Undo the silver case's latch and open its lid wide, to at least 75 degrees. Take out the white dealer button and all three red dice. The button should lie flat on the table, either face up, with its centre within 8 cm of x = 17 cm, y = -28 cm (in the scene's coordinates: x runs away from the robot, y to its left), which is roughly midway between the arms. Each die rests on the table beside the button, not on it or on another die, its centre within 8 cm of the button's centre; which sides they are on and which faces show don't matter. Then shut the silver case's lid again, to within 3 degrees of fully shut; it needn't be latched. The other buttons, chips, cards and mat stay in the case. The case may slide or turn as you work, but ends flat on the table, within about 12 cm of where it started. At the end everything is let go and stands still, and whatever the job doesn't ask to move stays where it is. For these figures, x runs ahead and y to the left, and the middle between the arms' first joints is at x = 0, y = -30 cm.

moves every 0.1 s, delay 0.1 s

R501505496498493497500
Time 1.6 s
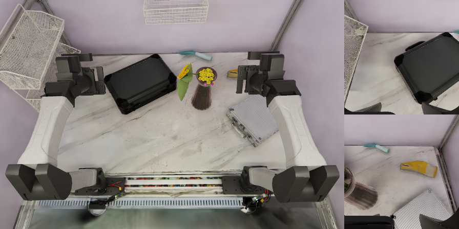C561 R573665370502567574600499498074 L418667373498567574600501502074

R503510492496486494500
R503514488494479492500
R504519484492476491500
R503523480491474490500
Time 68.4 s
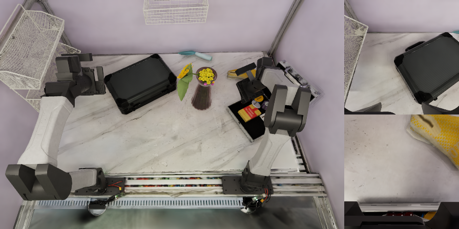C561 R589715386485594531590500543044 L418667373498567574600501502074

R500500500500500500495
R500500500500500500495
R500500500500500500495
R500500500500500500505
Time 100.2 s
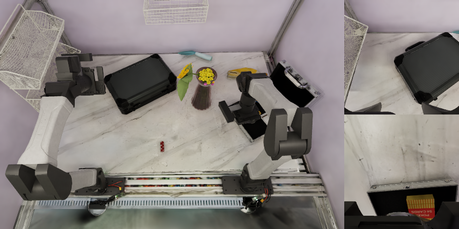C561 R582703355509599491474511596046 L418667373498567574600501502074

R477491479505503498500
R477492481505506498500
R475493480505507497500
R468494475505507497500
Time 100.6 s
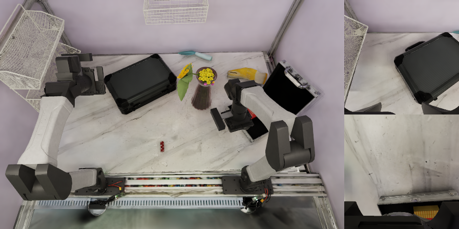C561 R573703347512599493475510596046 L418667373498567574600501502074

R475494480504505498500
R475494483505507498500
R473495483505508497500
R465496479505508496500
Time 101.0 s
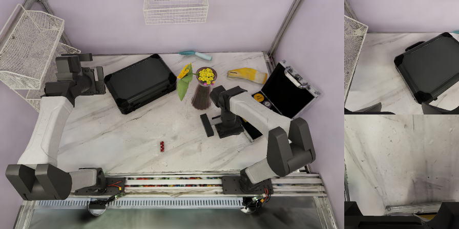C561 R563703342516599495478508597046 L418667373498567574600501502074

R474496482503507498500
R475498484503509497500
R472498486503509496500
R462498485503508496500
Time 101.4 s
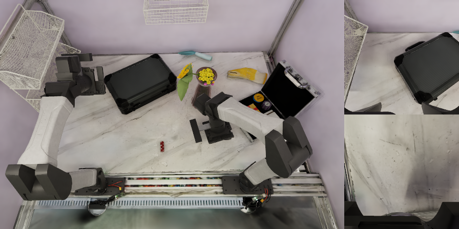C561 R554703336520598497481506598046 L418667373498567574600501502074

R468495490504507499500
R469495493505508499500
R466495492504508498500
R458497491504508497500
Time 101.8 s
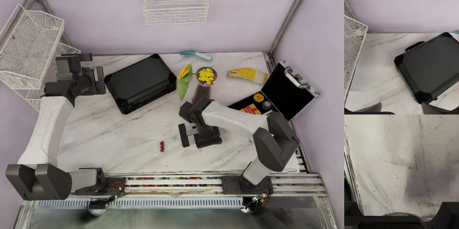C561 R543704333524597498485505599046 L418667373498567574600501502074

R466497493503506499500
R468497494503506499500
R466496494503506499500
R458498494502505499500
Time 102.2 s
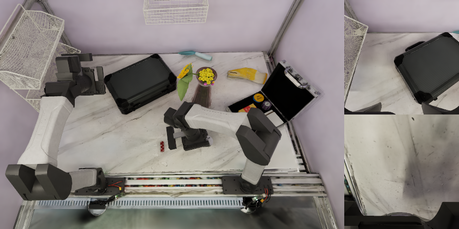C561 R533705331527596500488503599046 L418667373498567574600501502074

R466498494502503500500
R468498495501504500500
R467498496501504499500
R457499498501504499500
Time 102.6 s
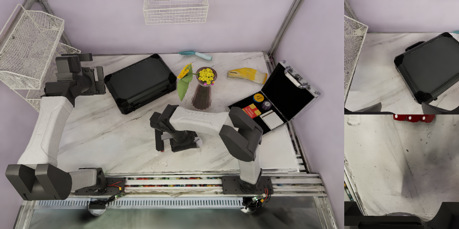C561 R521707330530596501492501600046 L418667373498567574600501502074

R466499496
R468499496
R469499496500503498500
R461501497500504498500
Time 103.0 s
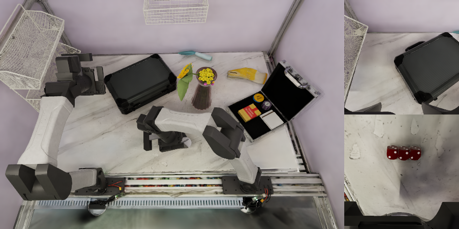C561 R509709331531595502494499600046 L418667373498567574600501502074

R468501496
R481507494
R491509494498502498500
R492512495
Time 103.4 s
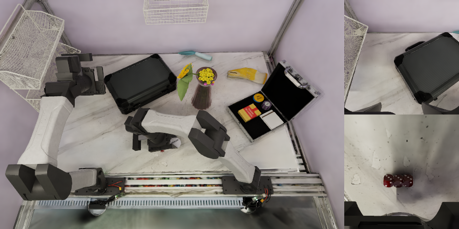C561 R499712331532595503496498600046 L418667373498567574600501502074

R489514496
R489508496
R489506497499500503500
R490505498500500504500
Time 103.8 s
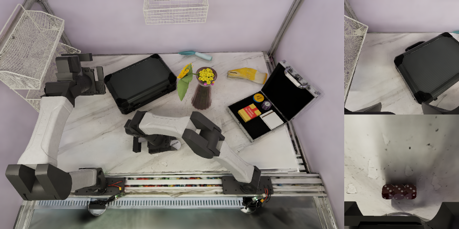C561 R499717331536593502497500600046 L418667373498567574600501502074

R491507498500500504500
R492508498500500503500
R494510497
R496511496
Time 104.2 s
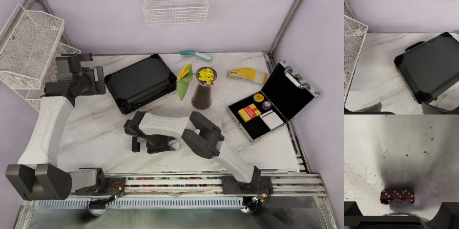C561 R497718331533594503497498600046 L418667373498567574600501502074

R497508496
R498506496
R497504497
R497503497
